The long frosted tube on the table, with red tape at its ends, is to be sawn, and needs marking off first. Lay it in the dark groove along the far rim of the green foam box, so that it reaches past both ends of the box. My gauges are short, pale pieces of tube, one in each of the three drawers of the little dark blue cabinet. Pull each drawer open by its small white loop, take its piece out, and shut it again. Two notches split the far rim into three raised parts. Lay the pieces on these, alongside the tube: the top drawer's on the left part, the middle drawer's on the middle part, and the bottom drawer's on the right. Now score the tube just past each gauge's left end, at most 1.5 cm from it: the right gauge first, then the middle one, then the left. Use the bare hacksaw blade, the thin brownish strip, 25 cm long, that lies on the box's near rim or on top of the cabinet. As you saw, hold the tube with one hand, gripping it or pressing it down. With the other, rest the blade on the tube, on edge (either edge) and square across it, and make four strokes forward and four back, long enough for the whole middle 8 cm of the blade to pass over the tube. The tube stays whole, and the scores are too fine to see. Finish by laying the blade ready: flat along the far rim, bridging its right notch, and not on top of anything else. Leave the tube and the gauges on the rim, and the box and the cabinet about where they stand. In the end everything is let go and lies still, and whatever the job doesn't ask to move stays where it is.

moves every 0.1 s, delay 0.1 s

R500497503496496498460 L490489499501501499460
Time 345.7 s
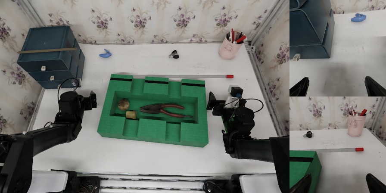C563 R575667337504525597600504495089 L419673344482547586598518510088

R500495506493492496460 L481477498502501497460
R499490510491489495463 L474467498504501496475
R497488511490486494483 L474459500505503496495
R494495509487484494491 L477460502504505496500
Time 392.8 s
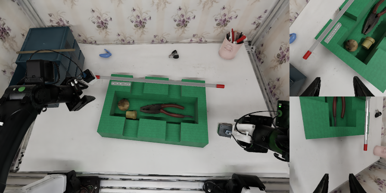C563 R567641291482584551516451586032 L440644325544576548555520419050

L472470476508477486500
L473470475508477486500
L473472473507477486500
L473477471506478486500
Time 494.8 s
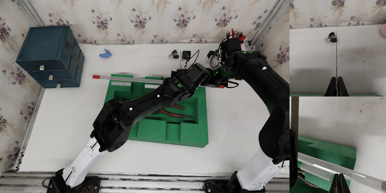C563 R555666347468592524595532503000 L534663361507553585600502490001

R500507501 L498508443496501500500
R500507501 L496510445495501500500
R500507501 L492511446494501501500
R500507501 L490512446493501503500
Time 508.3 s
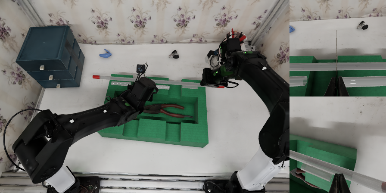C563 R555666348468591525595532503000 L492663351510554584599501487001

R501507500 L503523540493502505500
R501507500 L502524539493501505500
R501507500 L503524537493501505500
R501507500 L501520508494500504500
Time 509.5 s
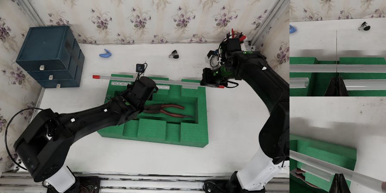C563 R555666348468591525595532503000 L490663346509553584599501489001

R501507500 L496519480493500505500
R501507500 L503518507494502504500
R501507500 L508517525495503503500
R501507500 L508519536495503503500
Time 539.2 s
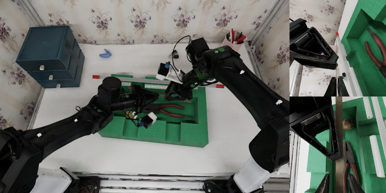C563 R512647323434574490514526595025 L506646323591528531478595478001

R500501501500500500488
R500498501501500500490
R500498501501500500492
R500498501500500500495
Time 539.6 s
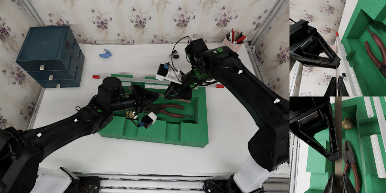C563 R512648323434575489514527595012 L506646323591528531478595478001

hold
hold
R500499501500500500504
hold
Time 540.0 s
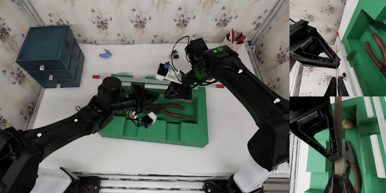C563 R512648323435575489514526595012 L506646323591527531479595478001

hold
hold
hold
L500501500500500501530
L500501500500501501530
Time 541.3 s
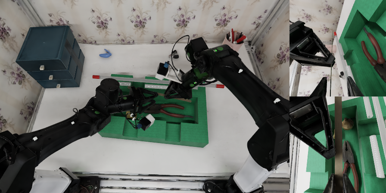C563 R512647323435575489514526595012 L503646321590529532477595477030

L461484488501492499500
L461491492499491500500
R507509509506499495500 L460495494499489500500
R513516520512498490500 L460496496498489500500
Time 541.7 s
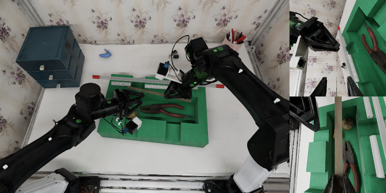C563 R512647323435575490514526596012 L489640318587527541481596478030

R518526528516498487500 L463497496498489500500
R519529530516497486500 L468496497498490500500
R520528529515498488500 L475499497498492500500
R518525525512498489500 L480501497498494500500
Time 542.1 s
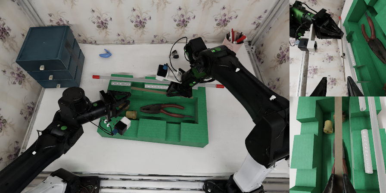C563 R516654330444583498514512598012 L479638318582527550484596476030

R514518517509498492500 L486502498498496500500
R510516514507498494500 L492502498498498500500
R509515511506499495500 L496501498
R509516510504499496500 L497500498
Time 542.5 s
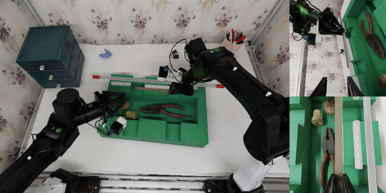C563 R519659334448585502513505599012 L476639318580528552484595473030

R509515509503500496500 L498498498
R508513509503500497500 L498497499
R508512508503500497500 L498497499
R508512507503499497500 L499499499
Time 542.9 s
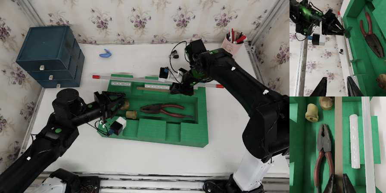C563 R520662336449586504513504599012 L475638318580528553484595473030

R508513507503499497500
R507511505502499497500
R505508503502500497500
R504505502
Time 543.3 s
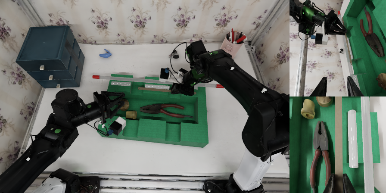C563 R521664337450587504513502599012 L475638318580528553484595473030

R504504502
R504504501
R504504501
R503503501
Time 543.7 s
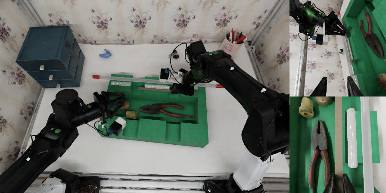C563 R522665338451587505513502599012 L475638317580528552484595473030

R502501501
hold
hold
hold
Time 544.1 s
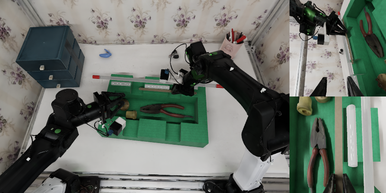C563 R522665338452588506513501599012 L475638317580528552484595473030

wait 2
R501503500
R501508500
R501511501
R500512502500499501500
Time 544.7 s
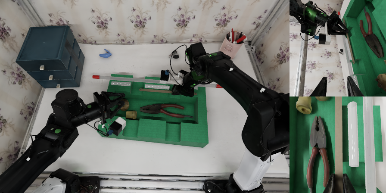C563 R523667337453588505513501599012 L475638317580528552484595473030

R499508503
R499506503
R499504501
R499504500
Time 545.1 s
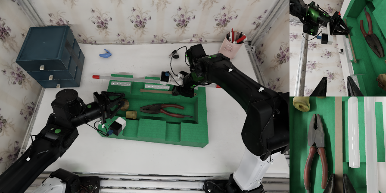C563 R523669338452588506512500599012 L475638318580528552484595473030

R499506500
R499509500
R498508499
R498505499
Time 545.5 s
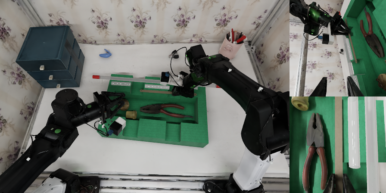C563 R523670338452588506512500599012 L475638318580528552484595473030

R498503500
R499503499
R499503499499500500514
R499503499499500500507
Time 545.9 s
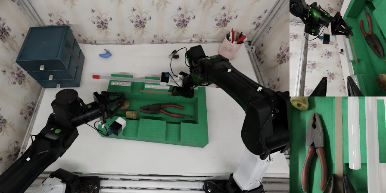C563 R523670338452588506512500599015 L475638318580528552484595473030

R499503499
R499502499
hold
hold
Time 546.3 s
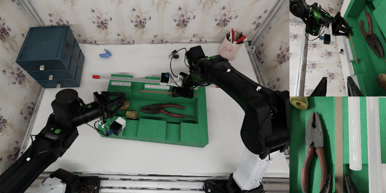C563 R523671338452588505512501599019 L475638318580528552484595473030

hold
R500479498
R501458496
R507453485
R512454473
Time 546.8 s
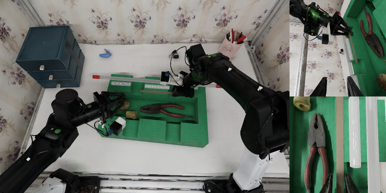C563 R523667338453588505512501599019 L475638318580528552484595473030

R516463464
R519469459
R520474460
R520479460
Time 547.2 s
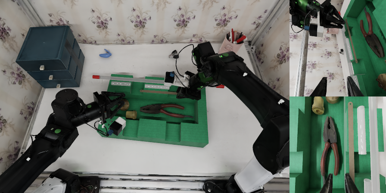C563 R527658327453588505513502599019 L475638318580528552484595473030

R518479463
R515480468
R513483472
R508487481
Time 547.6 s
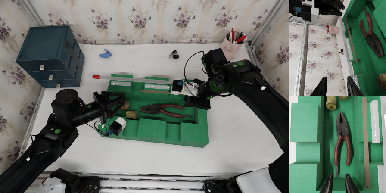C563 R532654317453588505513501599019 L475638318580528552484595473030

R507488483
R507489485
R507488484
R507487485
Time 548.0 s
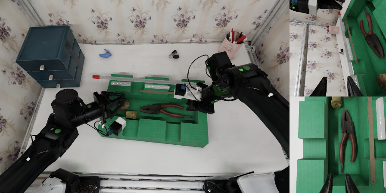C563 R533653314453588504513502599019 L475638318580528552484595473030

R506487486
R505489486
R505489486
R505490487
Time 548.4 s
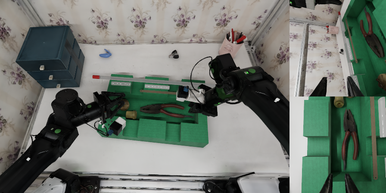C563 R535652311453588505513502599019 L475638318580528552484595473030

R504490490
R503491492
R502492494
R501492494
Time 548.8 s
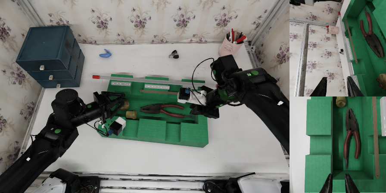C563 R535651309453588505513502599019 L475638318580528552484595473030

R501492495
R501492495
R501493495
R501495497
R500498498
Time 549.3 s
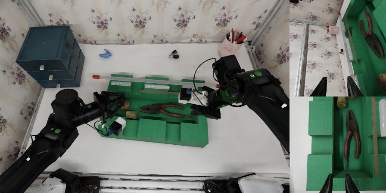C563 R536649308452588506512500599019 L475638318580528552484595473030

hold
hold
hold
hold
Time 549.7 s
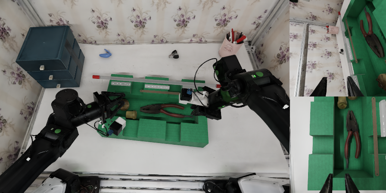C563 R536649308452588505512501599019 L475638318580528552484595473030

hold
hold
hold
hold
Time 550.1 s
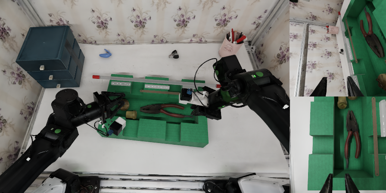C563 R536649308452588505512501599019 L475638318580528552484595473030

hold
hold
hold
hold
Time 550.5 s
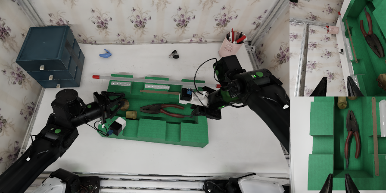C563 R536649308452588505512501599019 L475638318580528552484595473030

hold
hold
hold
hold
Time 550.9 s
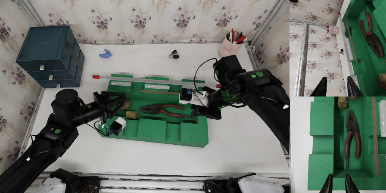C563 R536649308452588505512501599019 L475638318580528552484595473030

done
